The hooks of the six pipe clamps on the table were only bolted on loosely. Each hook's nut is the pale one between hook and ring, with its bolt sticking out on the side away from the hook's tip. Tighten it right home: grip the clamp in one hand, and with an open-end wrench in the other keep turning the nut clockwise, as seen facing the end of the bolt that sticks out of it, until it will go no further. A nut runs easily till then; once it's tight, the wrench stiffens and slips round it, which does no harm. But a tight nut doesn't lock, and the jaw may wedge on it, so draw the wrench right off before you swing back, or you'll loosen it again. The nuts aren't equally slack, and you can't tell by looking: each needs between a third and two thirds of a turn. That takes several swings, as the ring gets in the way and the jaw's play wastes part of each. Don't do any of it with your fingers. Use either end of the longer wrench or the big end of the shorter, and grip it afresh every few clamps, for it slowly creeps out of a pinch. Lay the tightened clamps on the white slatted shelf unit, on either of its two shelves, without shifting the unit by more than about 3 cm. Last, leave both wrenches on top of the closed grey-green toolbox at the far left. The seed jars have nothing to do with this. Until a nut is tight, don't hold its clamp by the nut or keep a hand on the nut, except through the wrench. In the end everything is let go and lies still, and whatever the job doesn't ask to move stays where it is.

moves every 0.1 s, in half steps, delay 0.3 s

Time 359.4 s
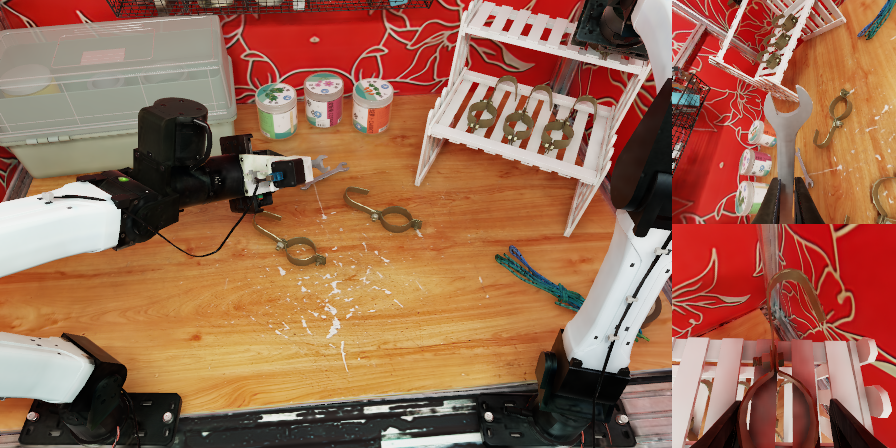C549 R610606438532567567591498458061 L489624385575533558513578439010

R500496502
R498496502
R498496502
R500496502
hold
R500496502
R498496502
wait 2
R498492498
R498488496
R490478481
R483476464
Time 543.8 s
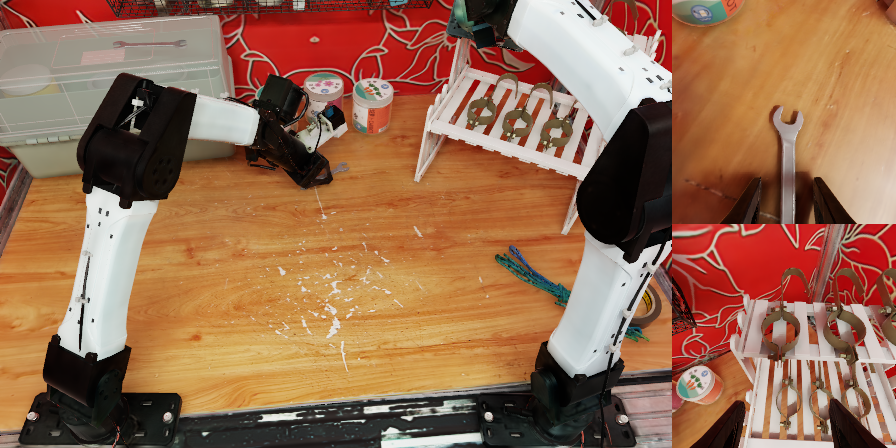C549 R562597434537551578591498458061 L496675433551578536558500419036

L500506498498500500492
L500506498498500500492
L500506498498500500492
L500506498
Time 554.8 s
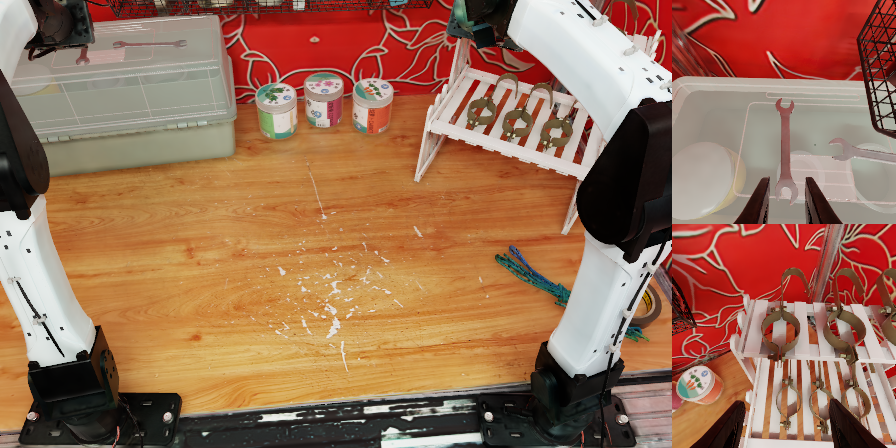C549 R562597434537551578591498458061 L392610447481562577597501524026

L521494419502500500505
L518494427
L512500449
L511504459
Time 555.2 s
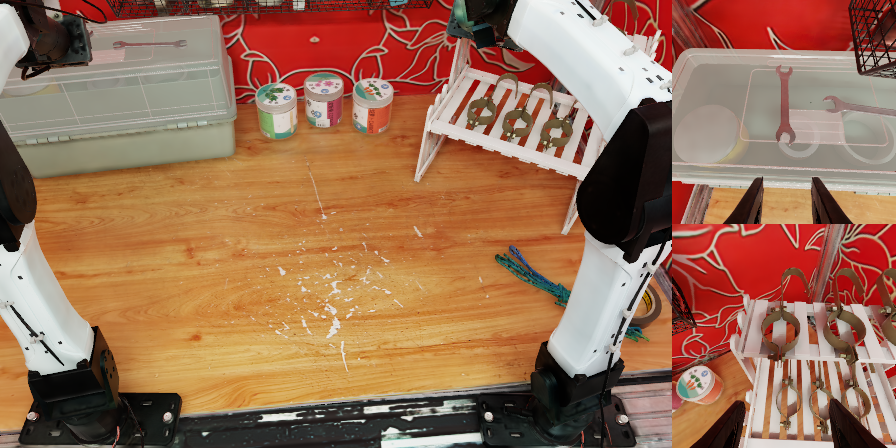C549 R562597434537551578591498458061 L396611433482564575597501523035

L509510465
L509514465
L507512468
L506512474
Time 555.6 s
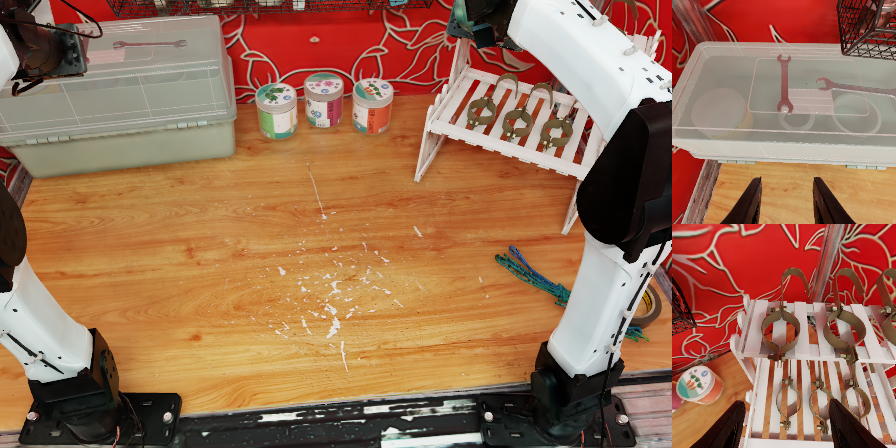C549 R562597434537551578591498458061 L398608423481561577597501523036

L504514478494498498500
L503518482492500497505
L504520480492498497505
L506522478492500497500
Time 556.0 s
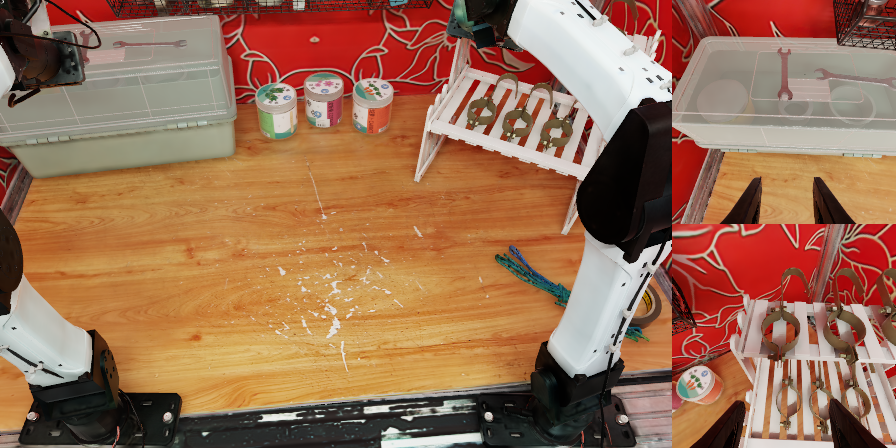C549 R562597434537551578591498458061 L400607418481560577597501523036

L506522476490500497500
L503520484492500497500
L503522490490500497500
L502526494490500497500
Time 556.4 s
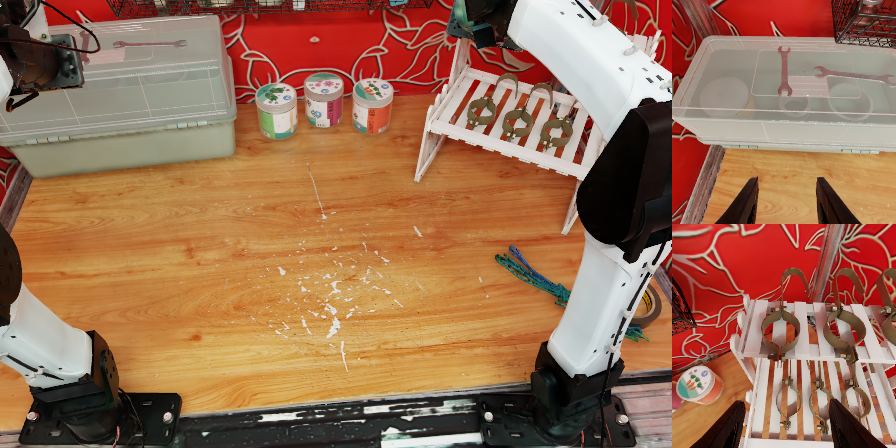C549 R562597434537551578591498458061 L400607415481560578597500523041

L502526496490500497500
L502524496490500497500
L502524496490500497500
L500522498492500497500
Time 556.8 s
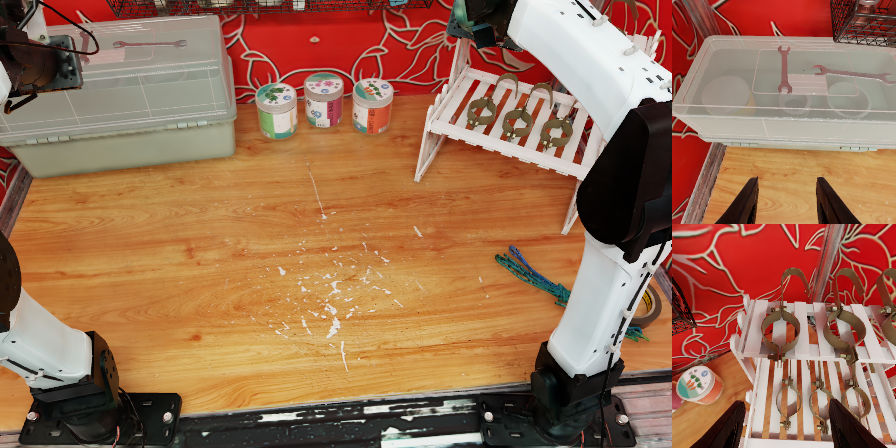C549 R562597434537551578591498458061 L401606414481560578597500523041

L500520500494500500500
L500516502
L500512502
L498506504
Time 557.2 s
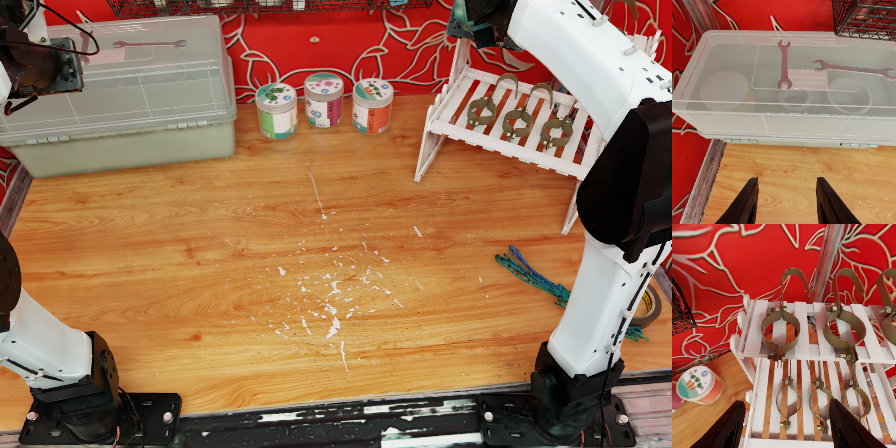C549 R562597434537551578591498458061 L401607413481561577597500523041

L498504502
hold
hold
hold
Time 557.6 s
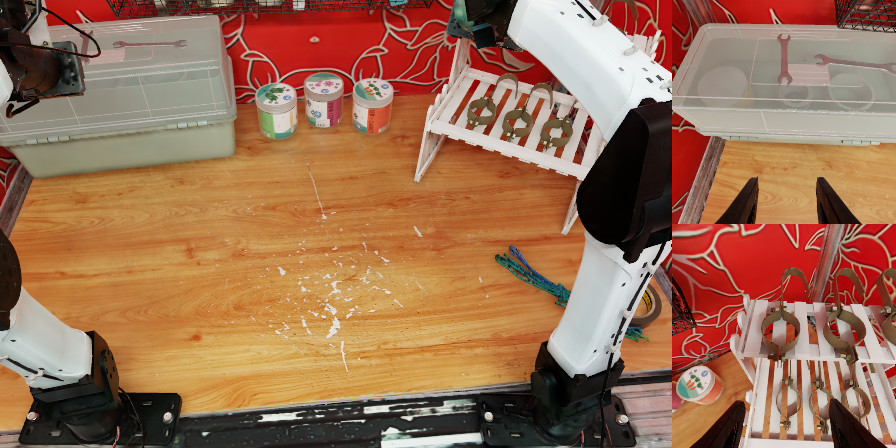C549 R562597434537551578591498458061 L401609413482563576597500523041

hold
hold
hold
hold
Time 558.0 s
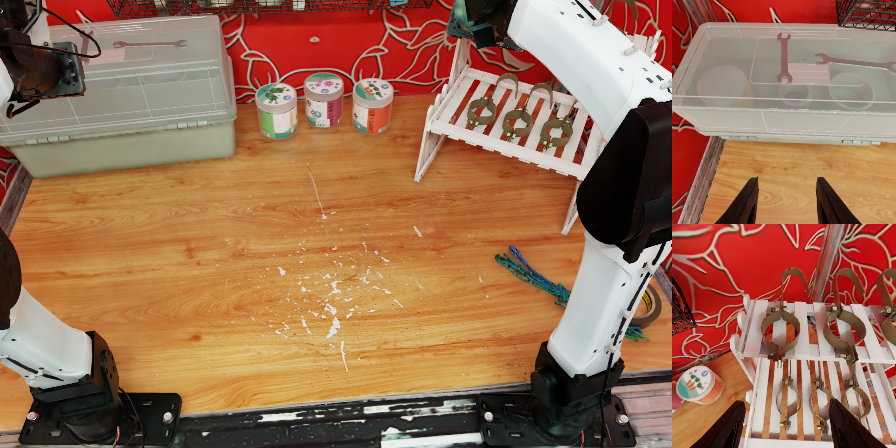C549 R562597434537551578591498458061 L401609413482563576597500523041

hold
hold
hold
hold
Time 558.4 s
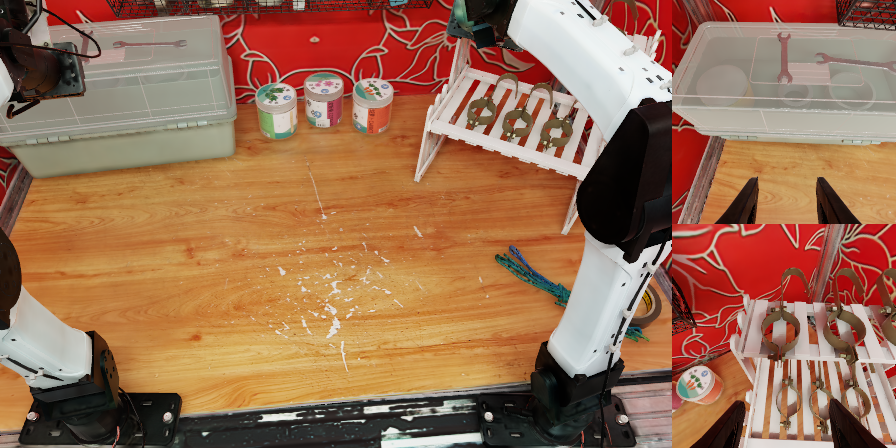C549 R562597434537551578591498458061 L401609413482563576597500523041

hold
hold
hold
hold
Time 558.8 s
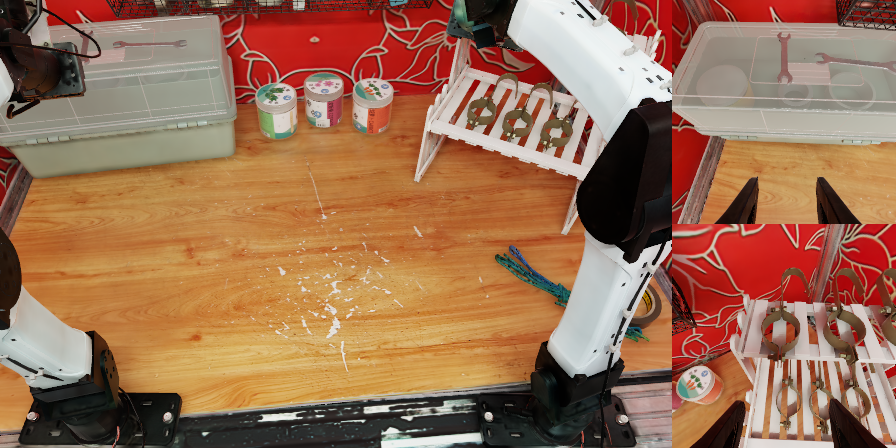C549 R562597434537551578591498458061 L401609413482563576597500523041

done
